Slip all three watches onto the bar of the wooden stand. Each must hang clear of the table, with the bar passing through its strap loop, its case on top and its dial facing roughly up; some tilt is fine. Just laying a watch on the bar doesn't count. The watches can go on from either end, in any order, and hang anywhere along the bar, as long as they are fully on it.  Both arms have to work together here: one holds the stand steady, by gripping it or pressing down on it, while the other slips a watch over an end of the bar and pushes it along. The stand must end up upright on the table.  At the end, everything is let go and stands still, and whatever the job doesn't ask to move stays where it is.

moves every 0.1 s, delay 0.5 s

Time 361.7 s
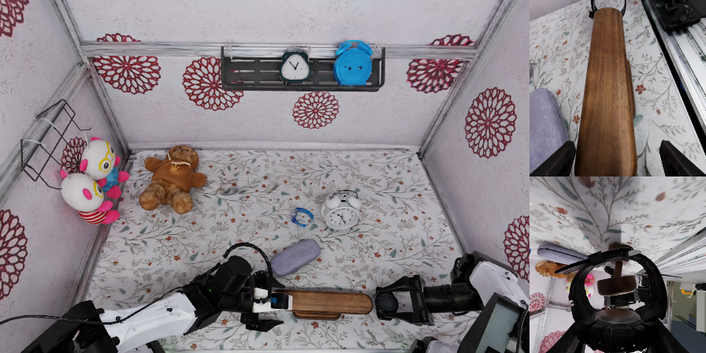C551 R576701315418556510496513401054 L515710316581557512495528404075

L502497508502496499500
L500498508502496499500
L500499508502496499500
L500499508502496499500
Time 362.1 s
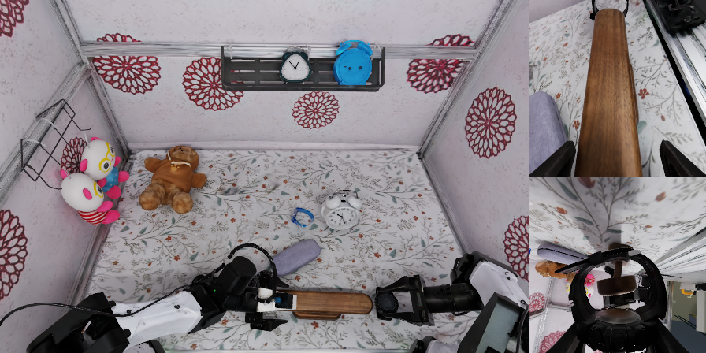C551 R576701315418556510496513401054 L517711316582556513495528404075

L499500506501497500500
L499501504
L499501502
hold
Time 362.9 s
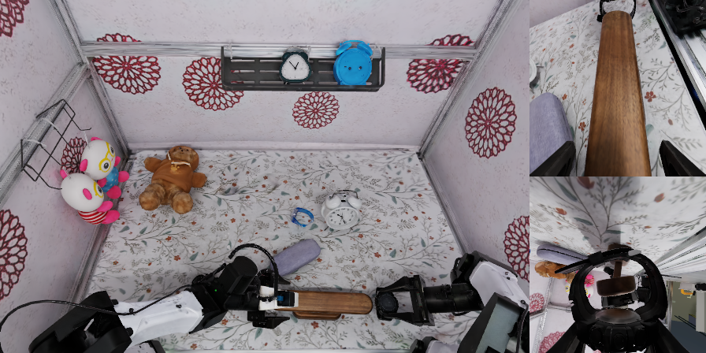C551 R576701314418556510497513401054 L518710318582555516498530405075

L499500500500500500491
L499500500500500500491
L500500499500500500491
L500500499500500500491
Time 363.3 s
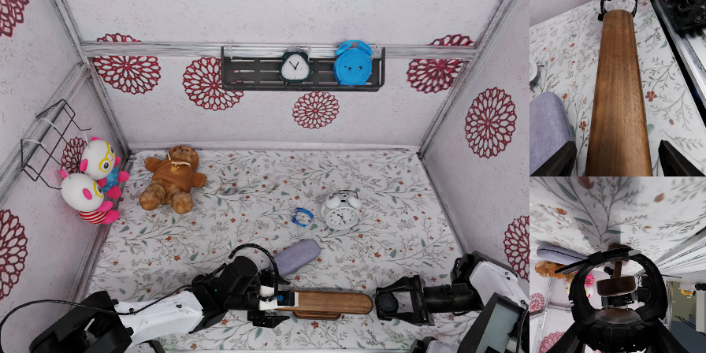C551 R576701314418556510497513401054 L518710318582555516498530405072

L500500499500500500491
L499500500500500500491
L499500500500500500491
L499500500500500500491
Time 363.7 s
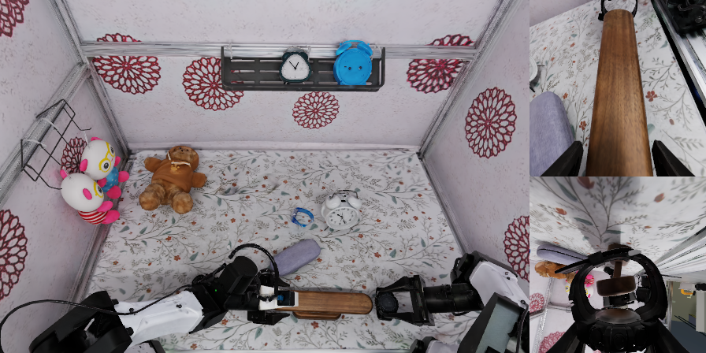C551 R576701314418556510497513401054 L518710318582555516498530405060

L500500499500500500495
L500500499500500500495
L499500499500500500495
L499500500500500500506
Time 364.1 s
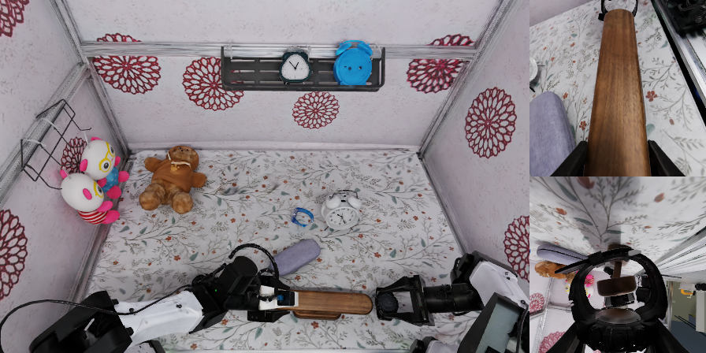C551 R576701314418556510497513401054 L518710318582555516499530405050

hold
hold
R493500503499502501500
R487500506499504501500
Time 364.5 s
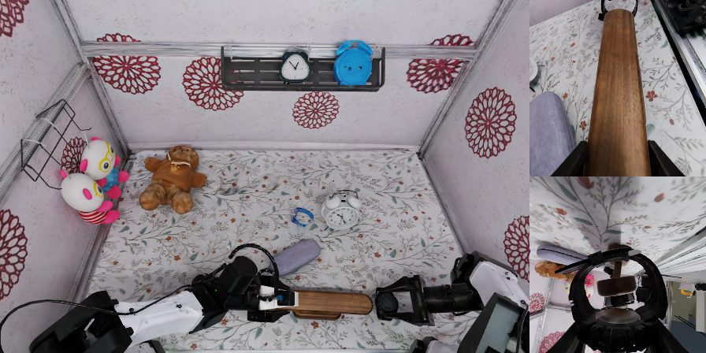C551 R576701314418556510497513401054 L518710318582555516499530405050

R482500507499504502500
R480499509499505503500
R481498512499506503500
R481498514499507503500
R475497517499508503500
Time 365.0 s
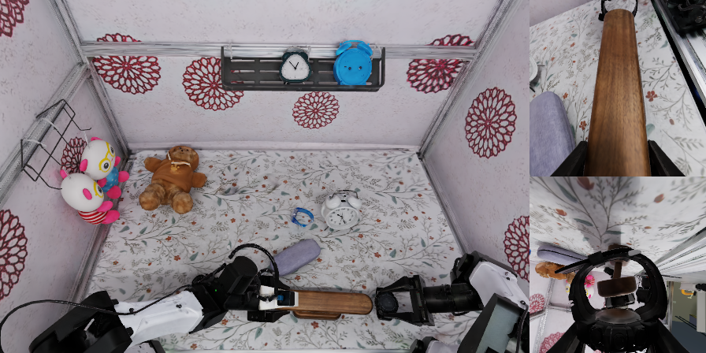C551 R575702314418557510497512401054 L518710318582555516499530405050

R470496518498509504500
R477495516499508504500
R479494516500508505500
R480495515500506504500
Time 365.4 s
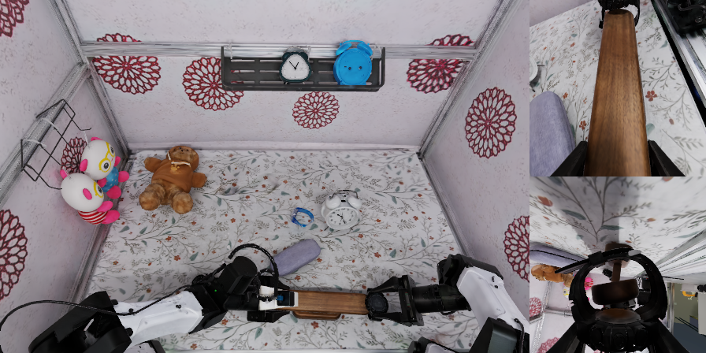C551 R569702315419558510496511401054 L518710318582555516499530405050

R477495511501503504500
R482494511502503503500
R487497510503502502500
R491500508503500501500
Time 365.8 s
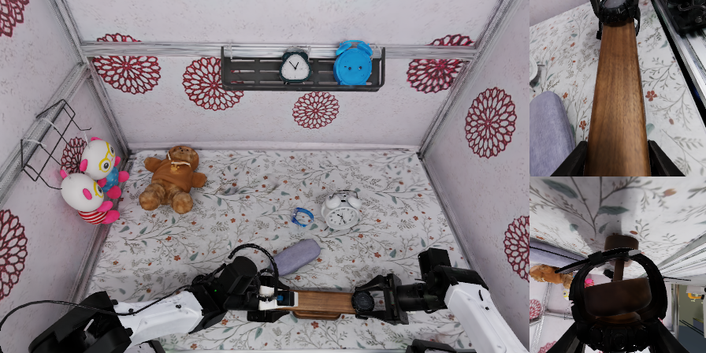C551 R561702316420559513492511401054 L518710318582555516499530405050

R492501505503499500500
R493501503504498500500
R493501502504497500500
R493502501504497500500
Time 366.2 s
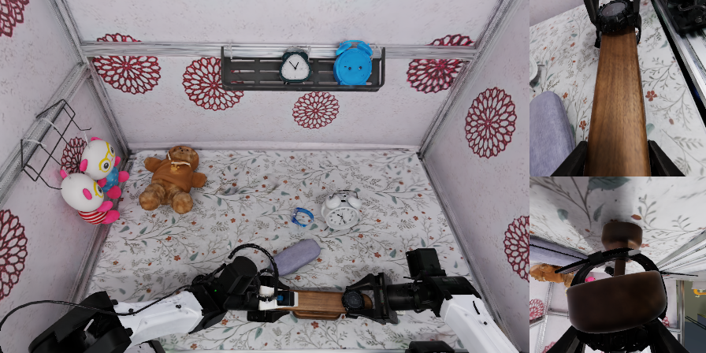C551 R555702316419557511492509401054 L518710318582555516499530405050

R494502501504498500500
R496502502503499500500
R498502503
R499501503
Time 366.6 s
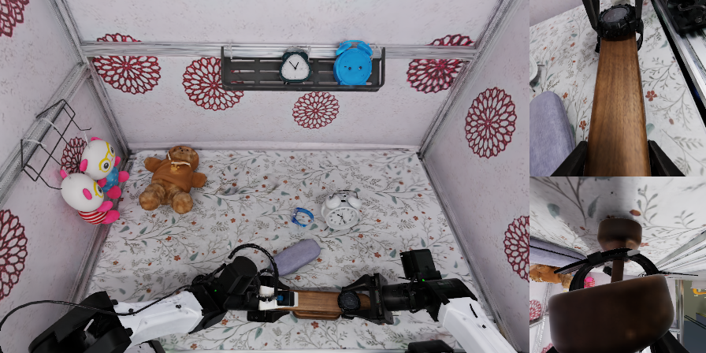C551 R553703315419557510494509401054 L518710318582555516499530405050

R499500503
R499500503
R499500503
R499500503
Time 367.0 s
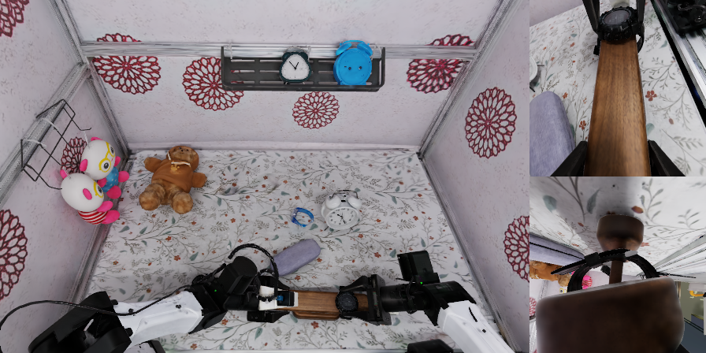C551 R552703315418557510496512401054 L518710318582555516498530405050

R499500502
R500500502
hold
hold
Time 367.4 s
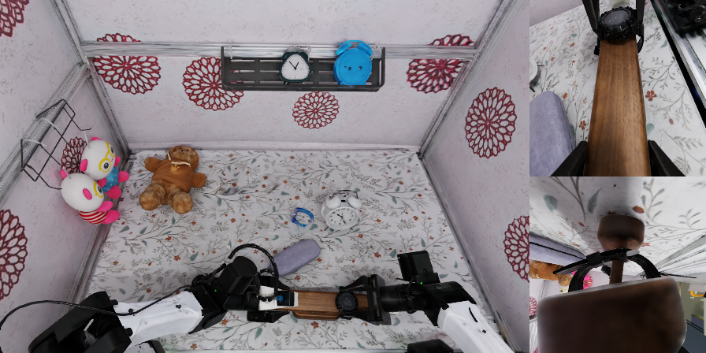C551 R552703315418557510496512401054 L518710318582555516498530405050

R500500501500500500529 L500500500500500500525
R500500501500500500529 L500500500500500500525
R500500501500500500518 L500500500500500500517
hold
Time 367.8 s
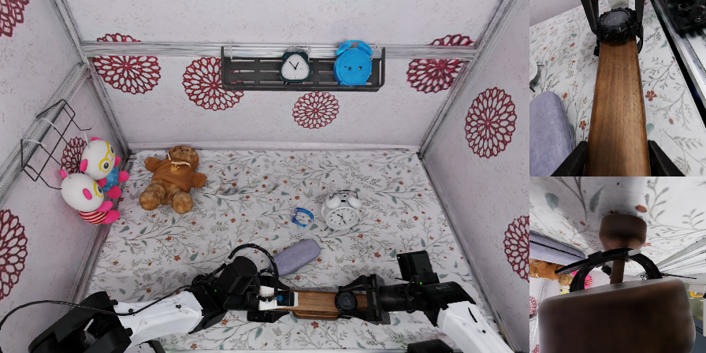C551 R551703315418557511496513401054 L518710318582555516498530405050

hold
hold
hold
hold
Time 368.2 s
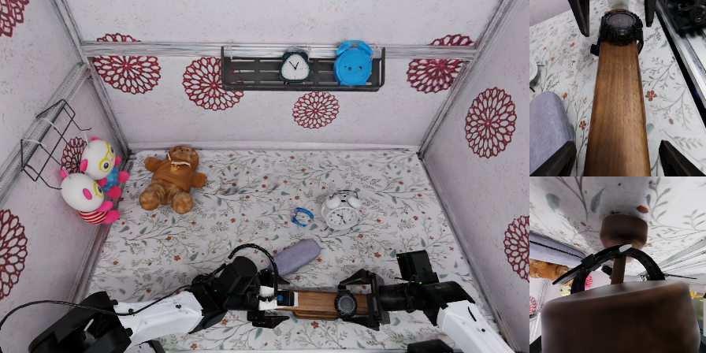C551 R551703316418557510496513401081 L518710318582555516498530405074

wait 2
R510503500504500498500 L490489499
R519507501508501496500 L480478498
R522508500509500495500 L476474498
R525512495511498493500 L478483497495494503500
R528515492513497491500 L480496495489489507500
R521512492510497493500 L480502497486484510500
R510508490506495495500 L478502501485478510500
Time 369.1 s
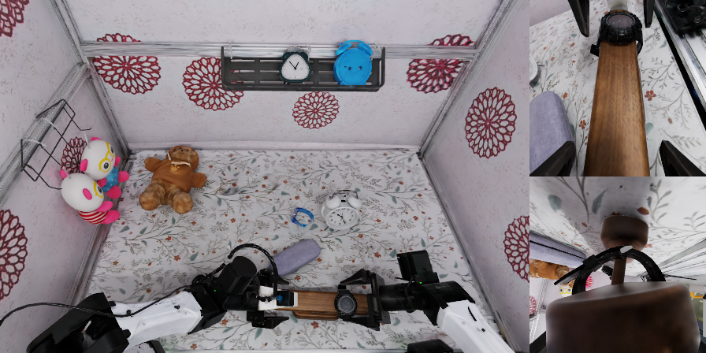C551 R553703316419557512495514401081 L517708318582555517499531405075

R501504490503494498500 L477504503485476511500
R499503493502496499500 L475506504486474511500
R499502494501497499500 L472508506487473512500
R499502495 L471508506488472512500
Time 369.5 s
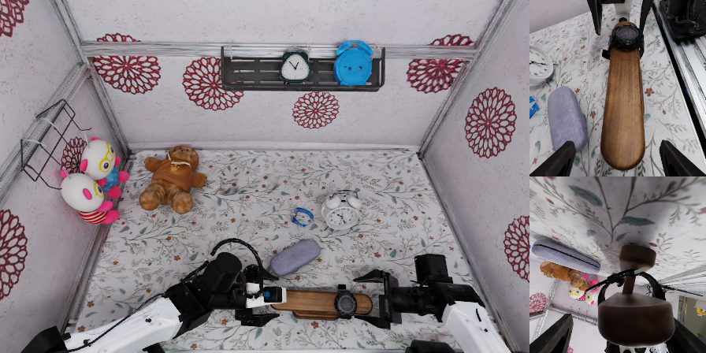C551 R562706318423560523491525404081 L510701317581555520504529404075

R500501496 L469508507490472512500
R500501498 L468508508491472512500
L466508509493471512500
L465507509494471513500
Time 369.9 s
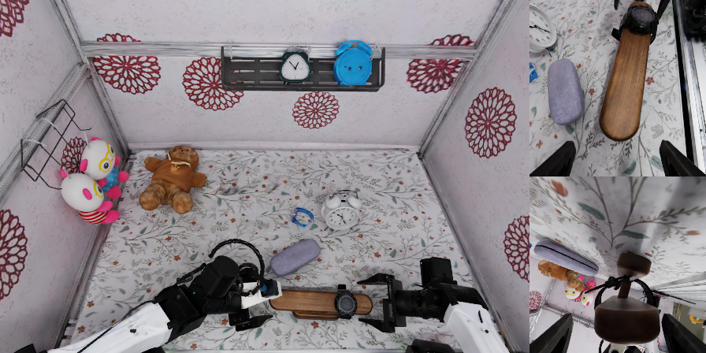C551 R563707317424561523495530405081 L504702316572564526520517404075

L464506509496471513500
L462505509498471513500
L460505509500471514500
L458504508501471514500
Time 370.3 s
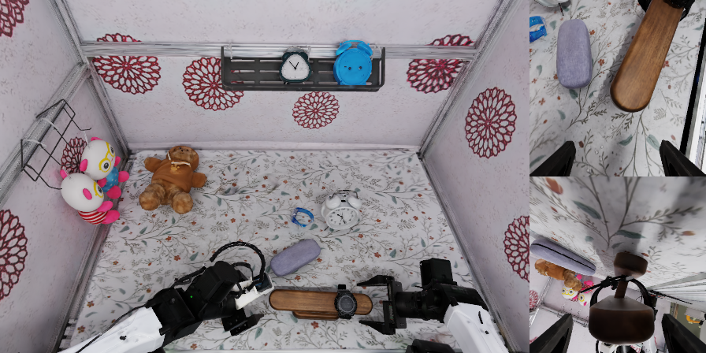C551 R563707316424561522497530405081 L496705316558574534541510409075

L456502508503471514500
L455501507505471515500
L455499507506473515500
L458498506507475514500
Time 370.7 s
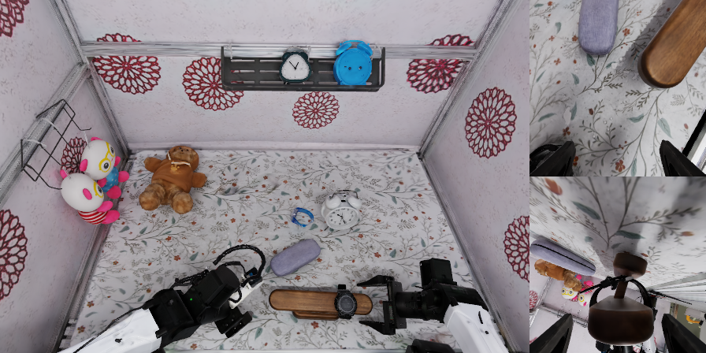C551 R563707316424561522497530405081 L487707316541581541560510421075

L462497507507478513500
L472496506506484510500
L475495506506487509500
L478495505506489509500
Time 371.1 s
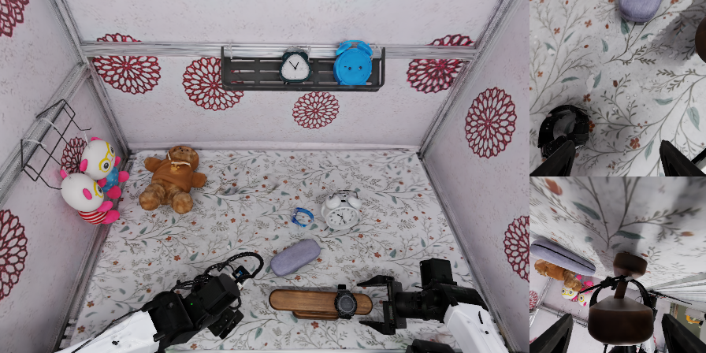C551 R563707316424561522497530405081 L476710316518586549576519438075

L479495505506490509500
L479496504506491509500
L479496504506491509500
L480496504506492509500
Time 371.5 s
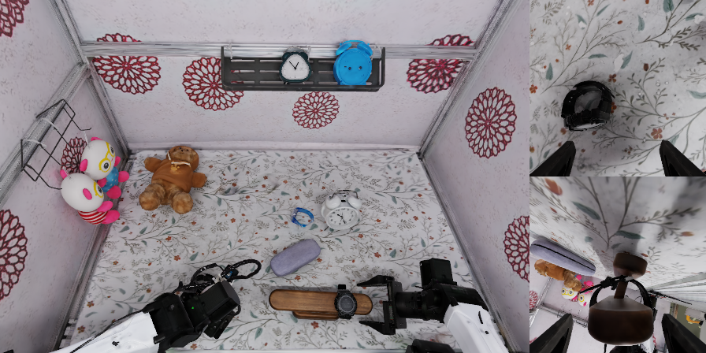C551 R563707316424561522497530405081 L469711316505585552583526450075

L479497504505492509500
L481498504505493509500
L484498503504495508500
L486498503503496508500
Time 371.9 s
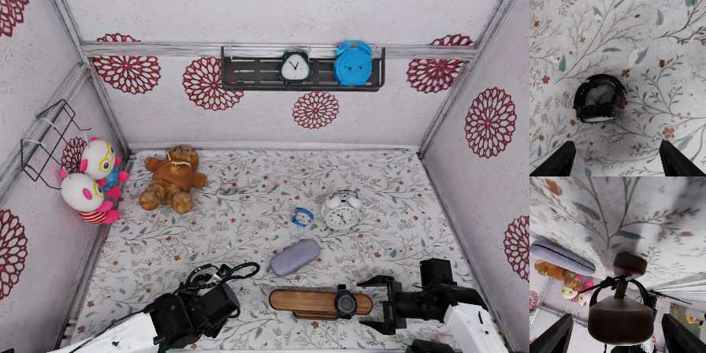C551 R563707316424561522497530405081 L465710317498584555585530456075

L487499502503497507500
L488499502503497507500
L488498502503497507500
L490499502503498506500
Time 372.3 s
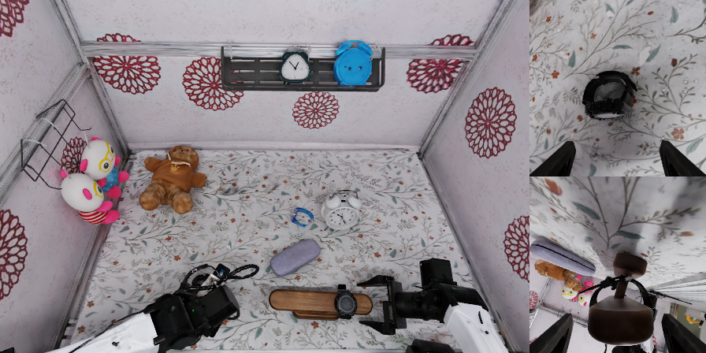C551 R563707316424561522497530405081 L463710317494582556586533461075

L493499502502498504500
L496499501
L498500500
hold
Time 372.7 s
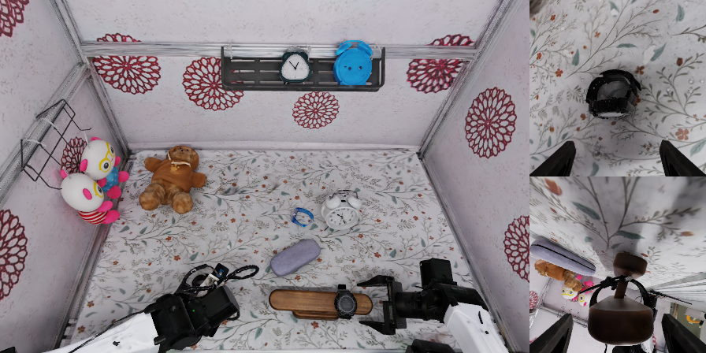C551 R563707316424561522497530405081 L462710317491582557586535463075

hold
hold
R496503500500500500495 L499510507499501500500
R494505500500500500495 L498518512499502500500
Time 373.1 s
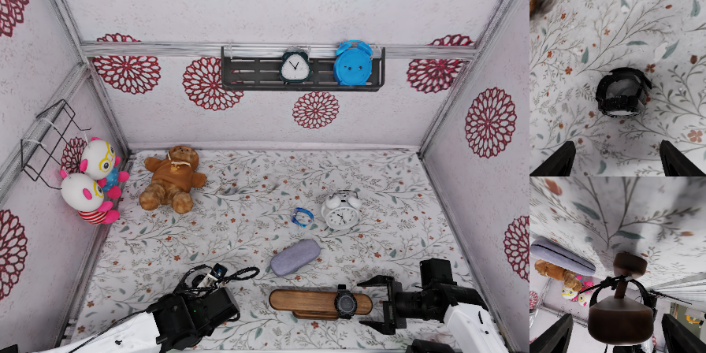C551 R563707316424561522497530405081 L460709317486580558585540465075

R492506501500500500495 L498523515499503500500
R495503503 L504516512500505498500
R498501504 L510511512500506496500
R500501503 L511509512500506495500
L509511512500505496500
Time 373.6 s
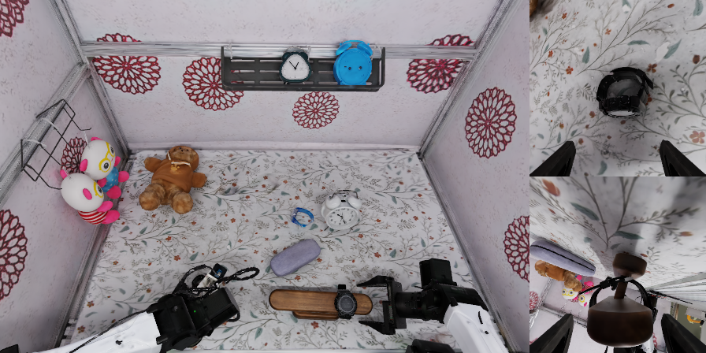C551 R562708316424561521497529404079 L458711318485580558585541466075

L509511510500505496500
L510509509500505496500
L510507509500505495500
L509507509500504496500
